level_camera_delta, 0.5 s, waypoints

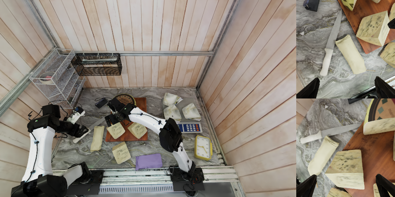R -224 727 417, -51 82 26, 74 26 62, 94. L -401 678 332, 21 89 40, 91 -2 -42, 94. Camera 890, 0 77 63, 100 0 0

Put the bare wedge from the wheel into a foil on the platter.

R496501497499496501501 L500494505505499499501
